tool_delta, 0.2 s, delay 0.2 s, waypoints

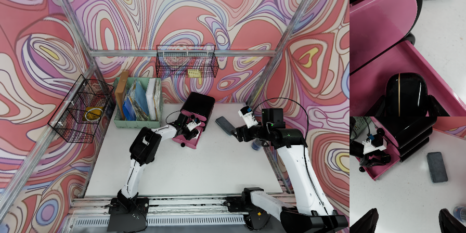R 320 589 408, -27 73 63, 92 0 39, 73. L 124 834 552, 63 71 32, 46 -1 -89, 47. Camera 881, 0 77 64, 100 0 0

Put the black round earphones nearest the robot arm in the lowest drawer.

R501499499500500500501 L507509492499503502512
